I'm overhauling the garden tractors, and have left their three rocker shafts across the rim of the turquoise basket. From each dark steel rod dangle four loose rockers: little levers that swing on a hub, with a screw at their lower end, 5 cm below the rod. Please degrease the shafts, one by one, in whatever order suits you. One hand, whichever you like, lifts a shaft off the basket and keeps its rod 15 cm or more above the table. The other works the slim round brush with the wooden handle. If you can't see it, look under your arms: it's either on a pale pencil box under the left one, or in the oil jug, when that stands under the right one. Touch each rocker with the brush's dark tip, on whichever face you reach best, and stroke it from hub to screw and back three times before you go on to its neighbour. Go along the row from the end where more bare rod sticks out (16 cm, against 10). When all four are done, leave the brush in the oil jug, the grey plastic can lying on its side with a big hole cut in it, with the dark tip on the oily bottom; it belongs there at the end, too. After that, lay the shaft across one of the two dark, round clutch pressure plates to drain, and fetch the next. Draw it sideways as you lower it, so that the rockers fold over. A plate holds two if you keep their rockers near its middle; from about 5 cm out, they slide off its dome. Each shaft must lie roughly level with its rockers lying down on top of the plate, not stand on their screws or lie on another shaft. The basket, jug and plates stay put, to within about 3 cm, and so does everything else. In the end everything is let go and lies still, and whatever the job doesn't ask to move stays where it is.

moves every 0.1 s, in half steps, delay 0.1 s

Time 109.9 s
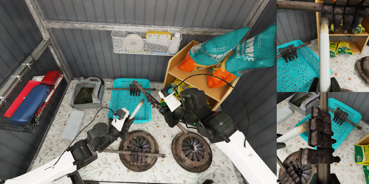C551 R533632324451566557577501564016 L505647326564515575576498435014

L502496500
L502494500
L502494500
L487496493498498500490
L475498484494496500490
L449508483486490505490
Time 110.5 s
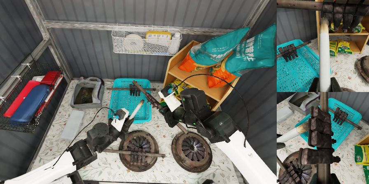C551 R533632324451566557577501564016 L504646325564515575576498435014

L429524489481484509490
L434536496479484511490
L431550513475482514490
L431558523473482514490
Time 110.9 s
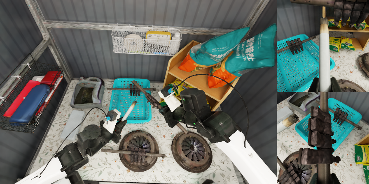C551 R533632324451566557577501564016 L494648324558522578581496441014

L426562529473482514490
L449546517479490509490
L453544515480492507490
L451546517478492507490
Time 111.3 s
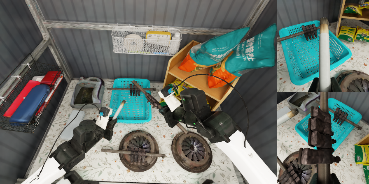C551 R533632324451566557577501564016 L483655329548534581587495450014

L435550524477488510490
L451544517481492509490
L457544517481496509490
L453544523479496509490
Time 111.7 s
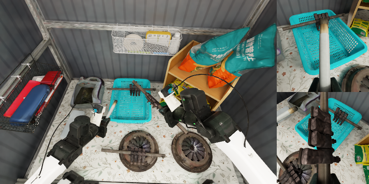C551 R533632324451566557577501564016 L473662334540543581591493458014

L440544532479490509490
L455532523482494507490
R498506500500496498490 L462530527483496509490
R496512500500492498490 L460526539481494509490
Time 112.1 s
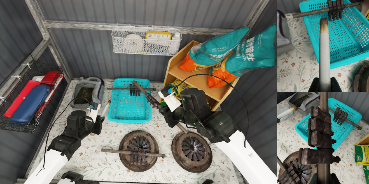C551 R533632324451566557576501564016 L464668338533553578594492466014

R494520500500490498490 L445530554477488512490
R494520500500490500490 L462526537481492509490
R492536503500484500490 L462522537481492509490
R488542505500478500490 L461520545479490509490
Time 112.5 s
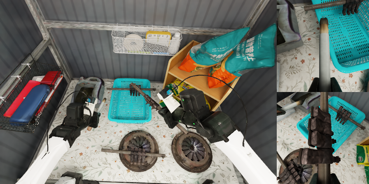C551 R532635324449568554573501568016 L456672346525562574596494473014

R484546505502470502490 L446524562475484512490
R482530503504474504490 L459526545479488511490
R478532501506470504490 L456530539479486511490
R472538502506464504490 L451530541475484514490
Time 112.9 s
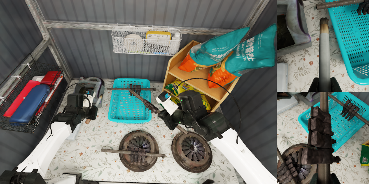C551 R533642324446569547566501575016 L450674355518569570598495480014

R472552502504460504490 L438532558471480516490
R476544500502466504490 L449530542477484514490
R476546498500466504490 L448534536475484514490
R474546494500462506490 L446536536471484514490
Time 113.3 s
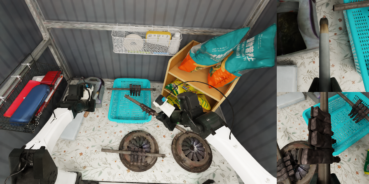C551 R532650325441570540556499583016 L443676365509576564599498488014

R470552494501456508490 L435536554469480516490
R473544490498464506490 L448536536473484514490
R473550486496462506490 L448542528471482512490
R473552482494458506490 L446544528469482512490
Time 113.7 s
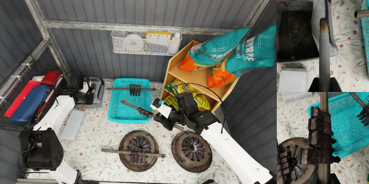C551 R530657327437570533544498590016 L436678375501582557600502495014

R473560482495454508490 L435546546467478514490
R473570480490450507490 L434568538467478514490
R474576472488448507490 L441588522467480512490
R474564468488452507490 L452590505471484510490
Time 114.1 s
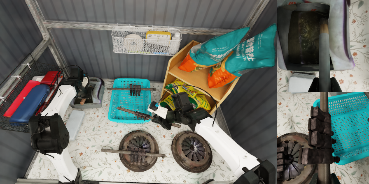C551 R528667330433571522528496596016 L428684385492587548600508503014

R477546461489460511490 L462588501478488507490
R481526459487466513490 L470578498484492505490
R483516457485472515490 L476568502490494503490
R485514457483476513490 L480568499490496503490
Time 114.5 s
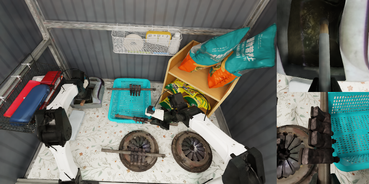C551 R527673331432572515515493599016 L424692387489590543599509506014

R487512457481480511490 L484570499490496503490
R487508457479484511490 L488568497488496503490
R487504457477486514490 L488562497490498503490
R489502457477488514490 L488558497490498503490
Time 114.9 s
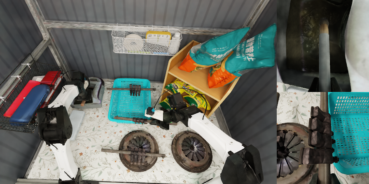C551 R527674331432572514512492599016 L423696389489590543599510506014

R489502457477488514490 L488556495490498503490
R489502457477488514490 L490556495488496503490
R489502457477490512490 L490558495488498503490
R491504460479490509490 L489554491488498503490
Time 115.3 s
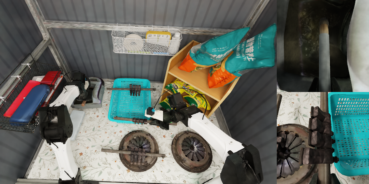C551 R526674330430571511510494599016 L423699390489590543599510506014

R494502466482492507490 L489544491490498503490
R494502474486494507490 L489538489490498503490
R497500482490496505490 L489538487490498503490
R497500488494498504490 L489538487488498503490
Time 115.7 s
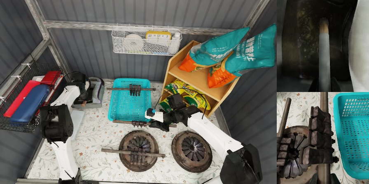C551 R526674327428569505507501600016 L423700391489589543599510506014

R500502494 L489538487488498503490
L491536485488498503490
L493524486492498503490
L497512490
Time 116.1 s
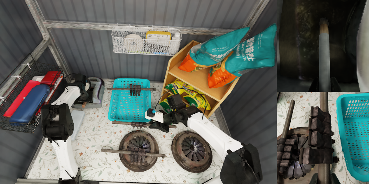C551 R526674326427569503507503600016 L422704390488591540599511507014

L500504494
hold
hold
hold
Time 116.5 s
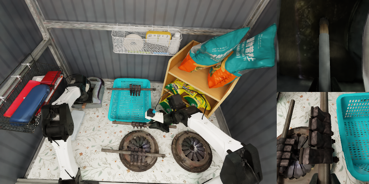C551 R526674326427569503507503600016 L421705389487591539599511507014

L502500498500500500522
L502498498500500500522
L500498500500500500518
L500496502
L502496502
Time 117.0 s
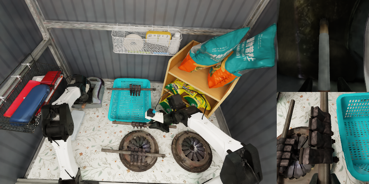C551 R526674326427569503507503600016 L421705389487591539599511507035

L500496502
L500496502
L500496502
L502482498
L504470494
R500510502 L507442485498500498500
R502520504 L511420479
R502522504 L511414479
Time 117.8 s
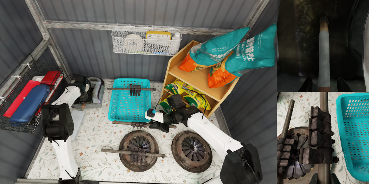C551 R526675326427569503507503600016 L421703387487592536599511507035

R502532506 L509420483502498500500
R503536510 L507432489
R503542512 L506446494
R501538510 L508454493
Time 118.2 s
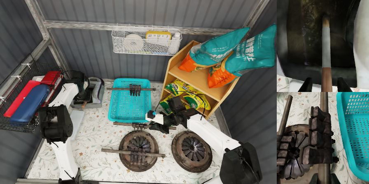C551 R527680326428569503508504600016 L421697385487593534599511507035

R499530510 L508456495
R499518508 L508454499508500499500
R498516506 L508454503510500499500
R500518506 L509454507510500499500
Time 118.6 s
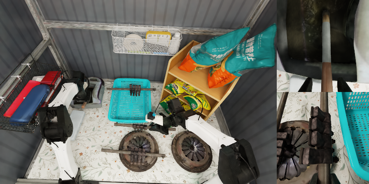C551 R527684327428569504508503600016 L422696383487594532599511507035

R500522504 L509456509512500499500
R500524504 L507458510512500499500
R498520502 L509462507510500499500
R498512500 L507466508510500499500
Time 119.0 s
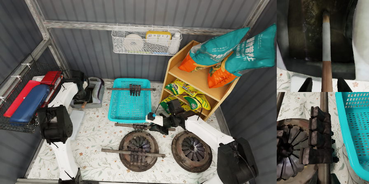C551 R527686327428569504508503600016 L422694384487593534599511507035

R498506500 L506476506506500500500
R498504500 L502490504
R498504500
R498504500 L500506498
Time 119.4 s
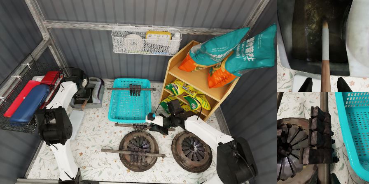C551 R527687328428569504508502600016 L422690385487592537599511508035

R498504498 L500508498
L500508498
L500506498
L500506498
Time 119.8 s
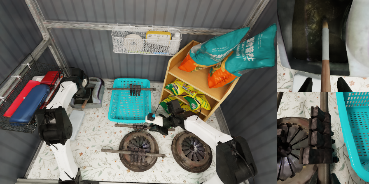C551 R527687328427569504507502600016 L422690385487592537599511508035

L500506500
L500506500
L500506500
L500506500
L504498502502506500500
L508488501504510500500
L520468505508524499500
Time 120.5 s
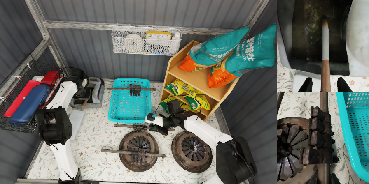C551 R527687328427569504507503600016 L423690385487592537599511507035

L530448506514536499500
L547434509520548499500
L557426512526554498500
L567444516526558496500
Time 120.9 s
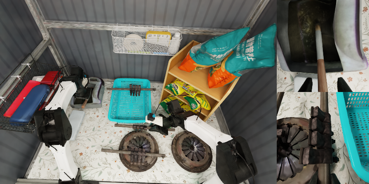C551 R527687328427569504507503600016 L428683385495590544599510490035

L575468515524560496500
L579486517522560497500
L581490519524560498500
L582480523528560496500
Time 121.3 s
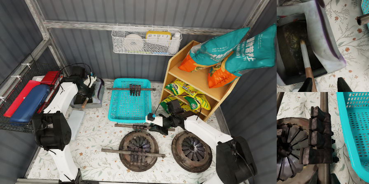C551 R527687328427569504507503600016 L439682386510586549593509465035

L580472525530560496500
L580466525532560496500
L582468523532560496500
R500502498 L583474518530560496500
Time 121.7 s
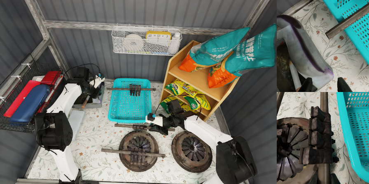C551 R527687328427569504507503600016 L450680388526581553581513442035

R500504494 L583476516530560494500
R501510488 L583480516528560494500
R501514482 L583486518526560494500
R500514474 L586492520526560494500
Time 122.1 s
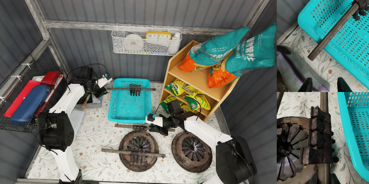C551 R527689326428569503507504600016 L461677389542574553563518425035

R500508470 L588494524526562494500
R497512460 L586498522526562494500
R497518450 L586496520526562494500
R497522448 L583496515524560494500
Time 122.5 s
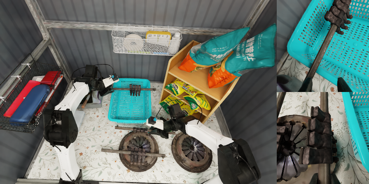C551 R527690323425566505507502600016 L473675392557568547541527413035

R497526452497500492490 L577498511520556495500
R498526464499502492490 L562502504514546495500
R500524476501504492490 L552508499510540495500
R505516490505506492490 L544512495508534495500
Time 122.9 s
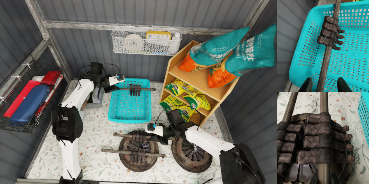C551 R526694314425567499504506600016 L482673394567563540521535409035

R506506502510508493490 L540512495506530496500
R506502504510508493490 L538512495504526496500
R506502504510506493490 L534512496504524496500
R506502504510506493490 L528514494502520496500
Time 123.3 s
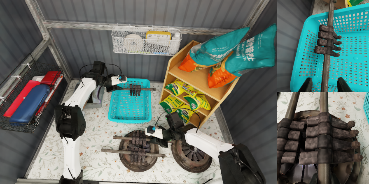C551 R526695313425566500505506600016 L486673394571561535512539409035

R506504502509506491490 L526514494500520494500
R506506498509506491490 L528514496500520494500
R506506498507506491490 L528514498500518496500
R506504500508506493490 L524518494500516496500
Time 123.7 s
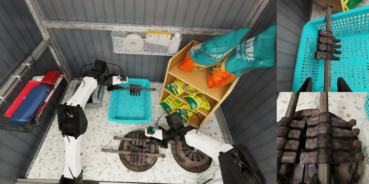C551 R526697312425567500505506600016 L488673395573560532506541409035

R506500504508506493490 L519518491498512496500
R506498506508506493490 L513518491496510496500
R506498506508506493490 L512518493496508496500
R506496506508506493490 L512518495496506494500
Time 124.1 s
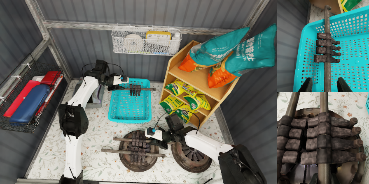C551 R526697312425567500506506600016 L489673394574560531504542409035

R506498506508504493490 L512516495498506494500
R505500508506504494490 L510516497498506496500
R504504506504502496490 L508514497
R504506504 L504514500
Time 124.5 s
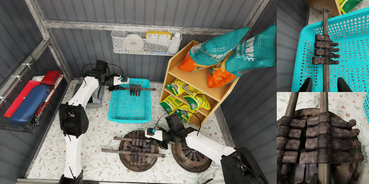C551 R526696312427568503507503600016 L490674393576559528502541409035

R504504504 L502506500
R504504504
R502502504
hold
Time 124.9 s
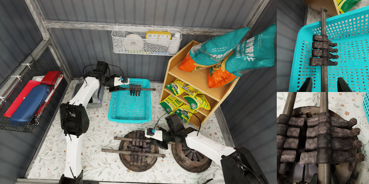C551 R527697312427569504507502600016 L490675393576559527502540409035

hold
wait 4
R498500500500500500519
R498500500500500500519
R500500500498500500516
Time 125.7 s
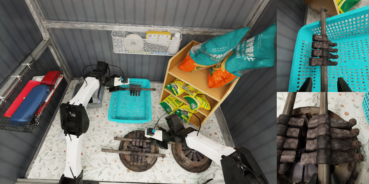C551 R525695313425566505506499600033 L490675393576559527502540408035

R510516493491502493500
R513526489489504489500
R513528485489502489500
R515514489489504489500
